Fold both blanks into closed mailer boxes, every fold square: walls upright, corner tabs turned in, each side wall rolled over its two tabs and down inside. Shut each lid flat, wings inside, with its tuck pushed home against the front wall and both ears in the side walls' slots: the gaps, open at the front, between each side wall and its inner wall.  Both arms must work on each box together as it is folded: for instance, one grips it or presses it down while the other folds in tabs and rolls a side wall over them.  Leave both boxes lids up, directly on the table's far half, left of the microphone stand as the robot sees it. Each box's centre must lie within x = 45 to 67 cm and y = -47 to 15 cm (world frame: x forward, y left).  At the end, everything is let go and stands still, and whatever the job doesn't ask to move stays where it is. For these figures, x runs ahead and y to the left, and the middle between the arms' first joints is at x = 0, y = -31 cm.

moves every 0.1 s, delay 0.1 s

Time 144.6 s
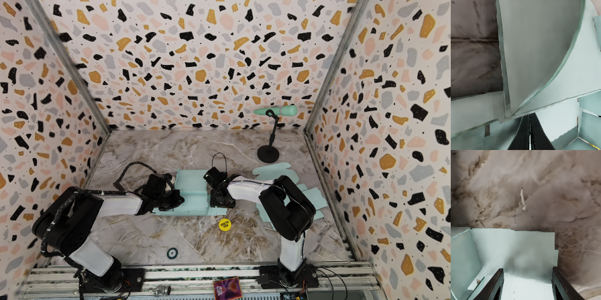C550 R504715355488596524599513500049 L463714359549577540584446502000

R489495500499499504500 L495507492496500503500
R489492500500499504500 L495507492496500503500
R488491500500499504500 L495507492496500503500
R488489500500499504500 L495507492497500503500
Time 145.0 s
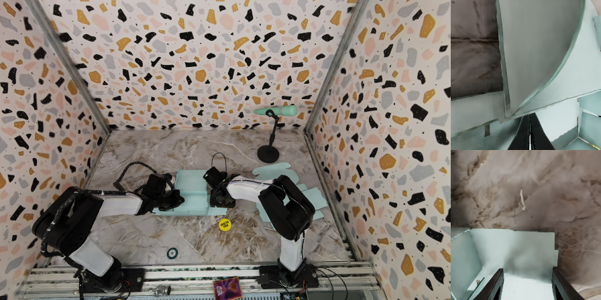C550 R504715355488596524599512499049 L463714359549577540584446502000

R489486500500499504493 L495507492496500503500
R490483500500499505493 L495507492496500503500
R489485500500499505495 L495507492496500503500
R487485499500499506500 L495507492496500503500
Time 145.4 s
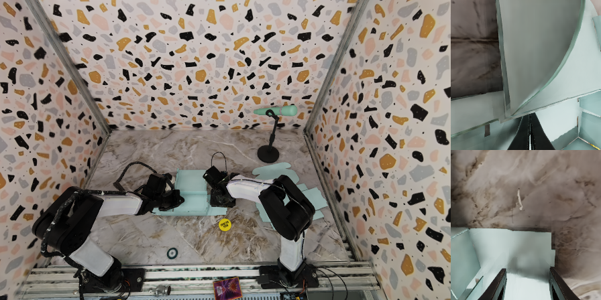C550 R504714355490597523599510499043 L463714359549577540584446502000

R487486500500499506500 L495507492496500503500
R487487500500499507500 L495507492496500503500
R487487500501499507500 L495507492496500503500
R487487500501499507500 L495507492496500503500
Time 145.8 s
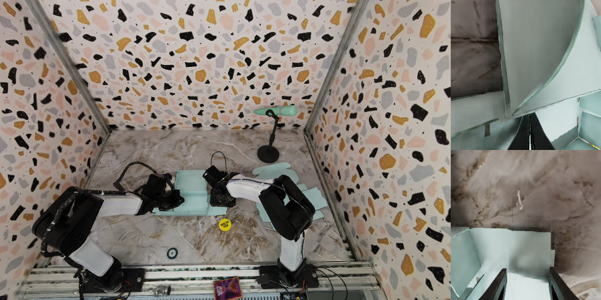C550 R504714355490597523599510499043 L463714359549577540584446502000

R487488500501499507500 L496507492497500503500
R488488500501499506500 L495507492496500503500
R488490500501499506500 L495507492496500503500
R489493500500498506500 L495507492496500503500
R489496500500498505500 L496507492496500503500
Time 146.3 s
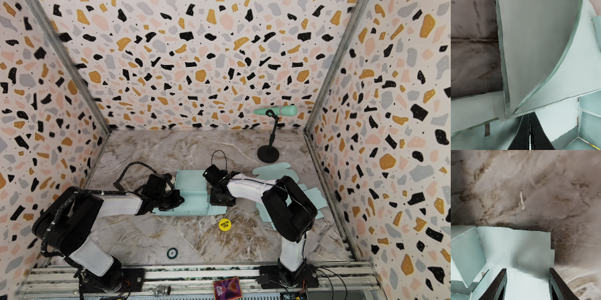C550 R504711355489597524599512498043 L463714359549577540584446502000

R490498500500498504500 L495507492496500503500
R490499500500498504500 L495507492496500503500
R491499500500498504500 L496507492496500503500
R491499500500498504500 L496507492496500503500
R490499500500498504500 L495507492496500503500
R491499500500498504500 L495507492496500503500
R491499500500498504500 L496507492496500503500
R490499500500498504500 L496507492496500503500
R491499500500498504500 L495507492496500503500
R491499500500498504500 L495507492497500503500
R490496500500498504494 L496507492496500503500
R489494500500498504494 L495507492496500503500
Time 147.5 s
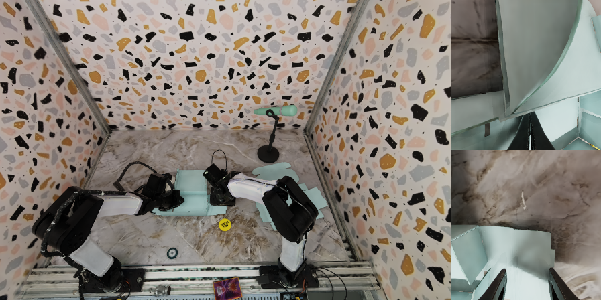C550 R504711355489597523599512499041 L463714359549577540584446502000

R489492501500498504488 L496507492496500503500
R488492502501498504490 L496507492496500502500
R487495502501498501488 L497507492496500502500
R486498503502498499492 L497507492496501502500
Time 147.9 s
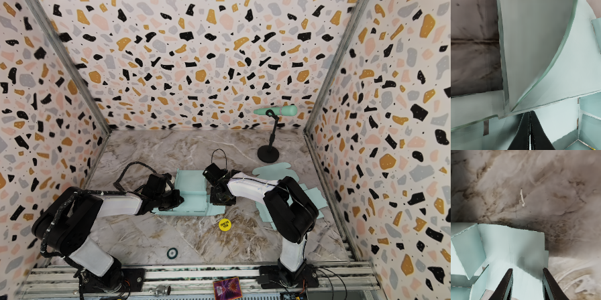C550 R502709354486597522599514499026 L462714359549578540584446502000

R493505503502499492494 L497507492496501502500
R516519503500503482500 L497507492496501502500
R528527503499506478500 L497507492496501502500
R538529502498506476500 L497507492496501502500
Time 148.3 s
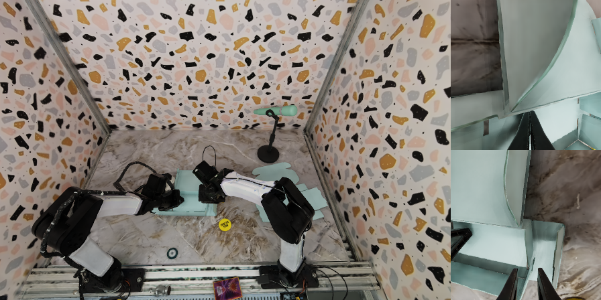C550 R490705355477595523597522505020 L462714359549578540584446502000

R541525502499506476500 L497507492496501502500
R541522503500505476492 L497507492496501502500
R541522503501505476492 L497507491496501502500
R541522502500505478484 L497507491496501502500
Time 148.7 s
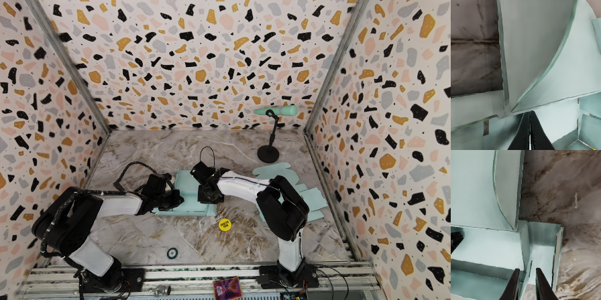C550 R490706355482596522598518504013 L462714359549578540584446502000

R540522502500505479487 L497507492496501502500
R539520503500505480500 L497507492496501502500
R539520503500505480500 L497507492496501502500
R538520503500504480500 L497507492496501502500
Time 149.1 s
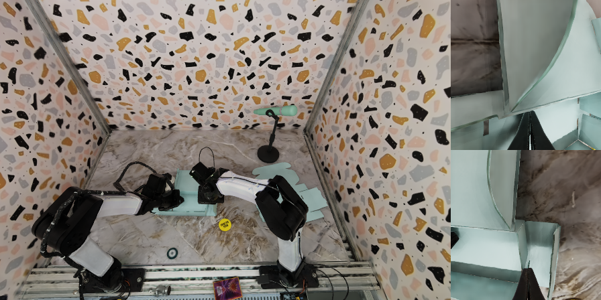C550 R492707354485596522599515504000 L462714359549578540584446502000

R535517502501504482500 L497507492496501502500
R528510503502503486500 L497507491496501502500
R522504504503503490500 L498507491496501502500
R517503504503502493500 L497507492496501502500
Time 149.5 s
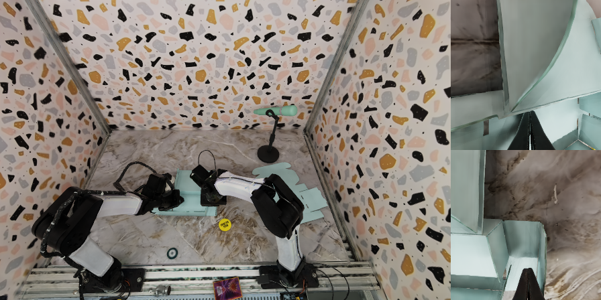C550 R497711354496598521600504502000 L462714359549578540584446502000

R512503503502501495500 L497507492496501502500
R508503501501501497500 L497507492496501502500
R503501500 L497507492496501502500
L497507491496501502500
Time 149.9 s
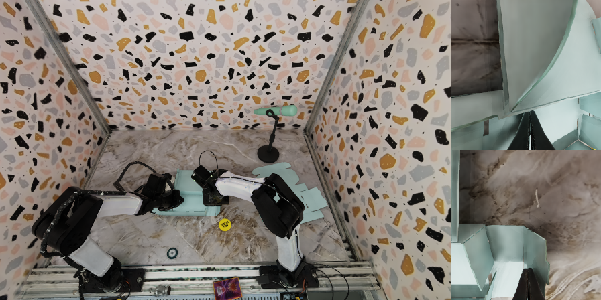C550 R500711355501597523600499501000 L462714359549578540584446502000

L497507492496501502500
L497507492496501502500
L497507492496501502500
L497507492496501502500
L497507492496501502500
L498507492496501502500
L497507491496501502500
L497507492496501502500
R498494500500500501514 L497507492496501502500
R498488499500501501508 L497507492496501502500
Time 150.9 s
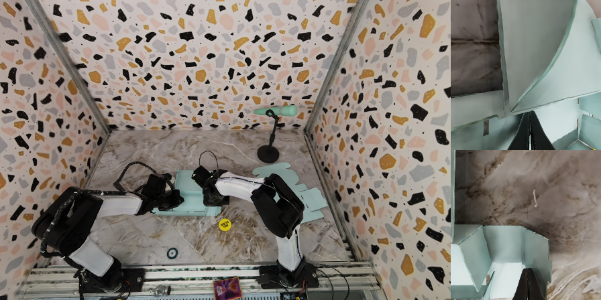C550 R500712355501597523600499501003 L462714359549578540584446502000

R497482499500501501509 L497507492496501502500
R496476499 L497507492496501502500
R497472501501501505517 L497507492496501502500
R499471502502501509514 L497507492496501502500
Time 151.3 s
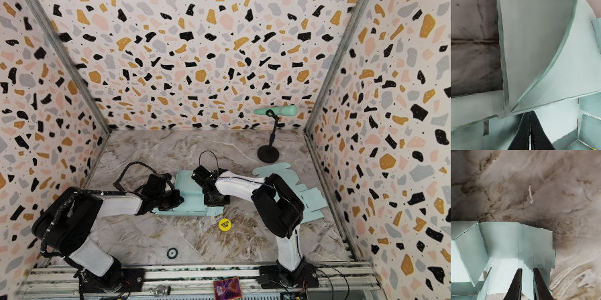C550 R501710354503598521600497500018 L462714359549578540584446502000

R502474501502501512521 L498507492496501502500
R505480501502500513515 L497507491496501502500
R501496500501499510508 L497507492496501502500
R495508501501498507500 L497507492496501502500
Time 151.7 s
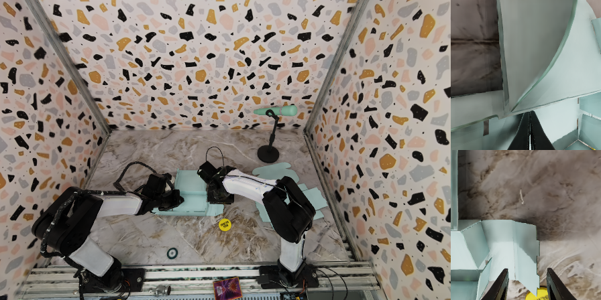C550 R505706354497598522600504497039 L462714359549578540584446502000

R490512503502497506500 L497507492496501502500
R489512504502498505500 L497507492496501502500
R490512504502498505500 L497507492496501502500
R491513504502498504500 L497507492496501502500
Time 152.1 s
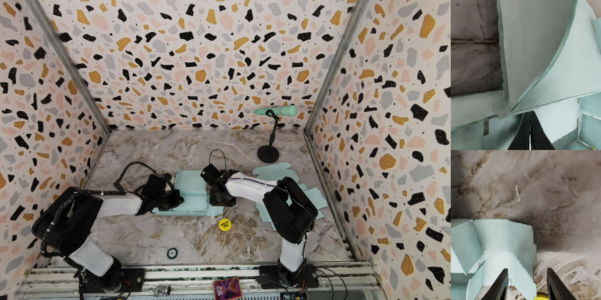C550 R505710354494597522600507498039 L462714359549578540584446502000

R492510503501498503500 L497507491496501502500
R492506504501498503500 L497507492496501502500
R492502504501498503500 L497507491496501502500
R489500503501498503492 L497507492496501502500
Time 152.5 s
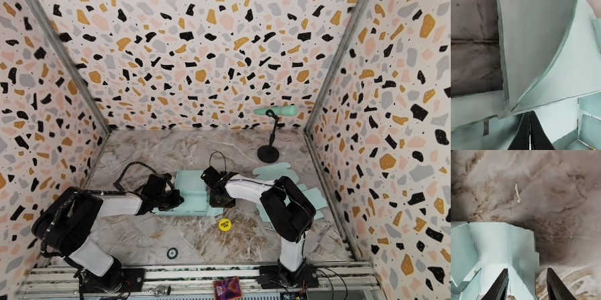C550 R504712354493597523600507498039 L462714359549578540584446502000

R487500502500499503492 L497507492496501502500
R485499502 L497507492496501502500
R484497502500499500494 L497507492496501502500
R483494504501499497494 L497507491496501502500
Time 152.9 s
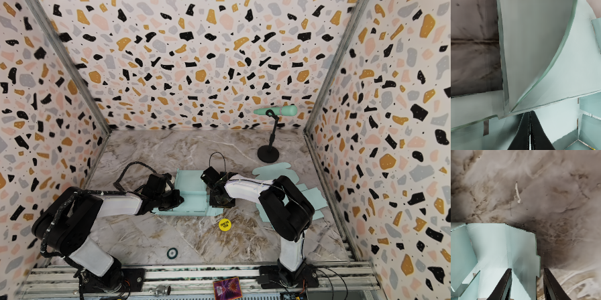C550 R504713354494597522600506498030 L462714359549578540584446502000

R484493503501499495490 L497507492496501502500
R488494502501499492493 L497507492496501502500
R493496501501500494487 L497507492496501502500
R496496501501500496490 L497507491496501502500
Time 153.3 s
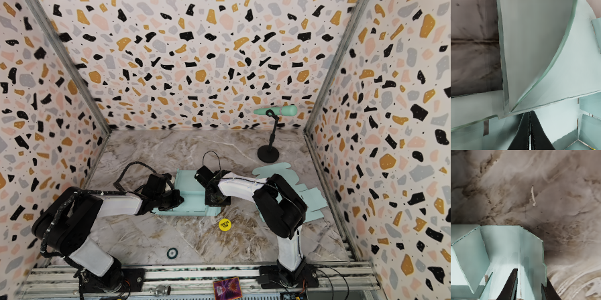C550 R500713355499598522600501499016 L462714359549578540584446502000

R498496500501500498484 L497507492496501502500
R497496501501500499489 L497507492496501502500
R500496501 L497507492496500502500
R500497500 L497507492496500502500
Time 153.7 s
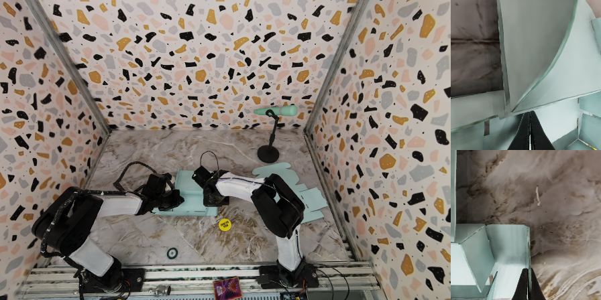C550 R500712354499597522600501500001 L463714359549578540584446502000

R500497500 L497507492496500502500
L497507492496500502500
L497507492496500502500
L497507492496500502500
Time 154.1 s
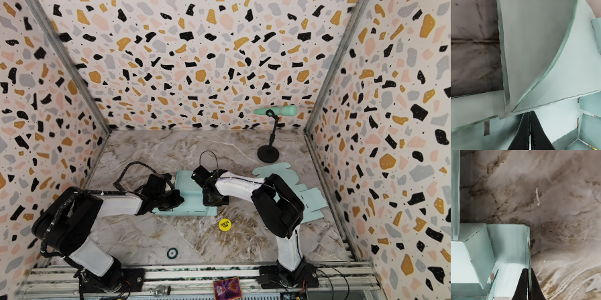C550 R500711354500597522600500500001 L463714359549578540584446502000

L497507492496500502500
L497507492496500502500
L497507492496500502500
L497507492496500502500
L497507492496500502500
L497507492496500502500
L497507492496500502500
L497507492496500502500
L497507492496500502500
R499491500502500500500 L497507492496500502500
R497481499504500500500 L497507492496500502500
R491475500504501500500 L497507492496500502500
R484472501504500500500 L497507492496500502500
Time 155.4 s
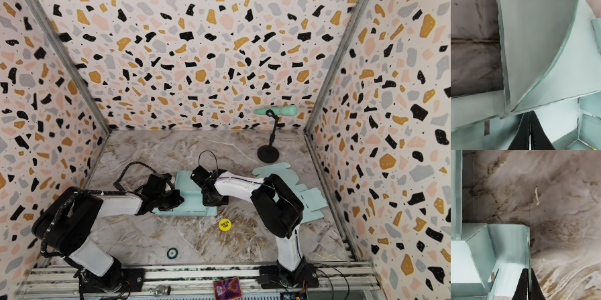C550 R499710354502597523600498499001 L463714359549578540584446502000

R483476502504500501500 L496507492496500502500
R485486502503500502500 L496507492496500502500
R488494502 L496507492496500502500
R488494502 L496507492496500502500
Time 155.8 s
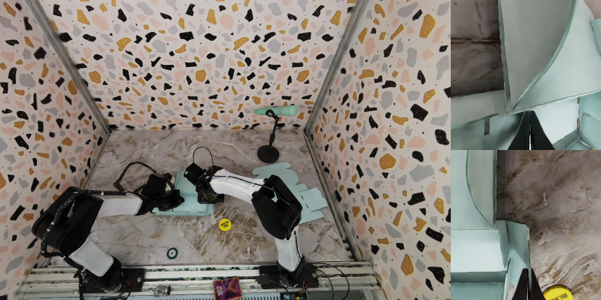C550 R496704354503597525600497499001 L463714359549578540584446502000

R482493502 L496507492496500502500
R478493502501500504500 L496507492496500502500
R476494502501500505500 L496507492496500502500
R475495502501500505500 L497507492496500502500
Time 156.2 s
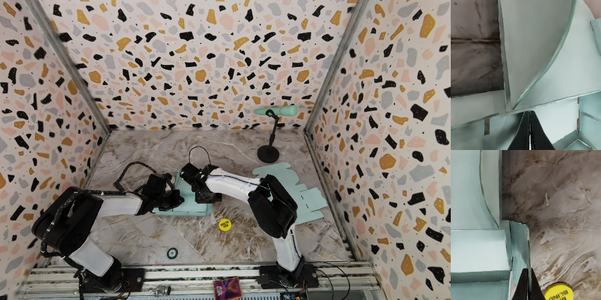C550 R493703354506597525600494499001 L463714359549578540584446502000

R478497502501500506500 L497507492496500502500
R482499502501500506500 L496507492496500502500
R487500502501500506500 L496507492496500502500
R487500502501499506500 L496507492496500502500
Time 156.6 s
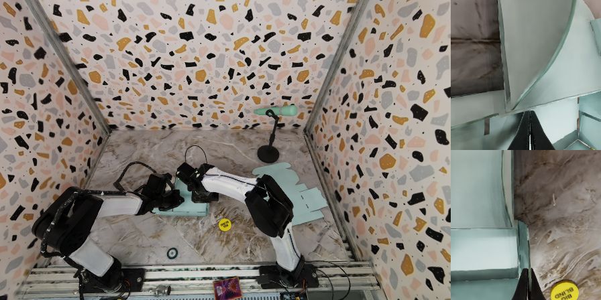C550 R491702354506596526600494499001 L463714359549578540584446502000

R487500502501499506514 L496507492496500502500
R487500502501499506512 L496507492496500502500
R488500501501499505508 L496507492496500502500
R492501499499499504500 L496507492496500502500
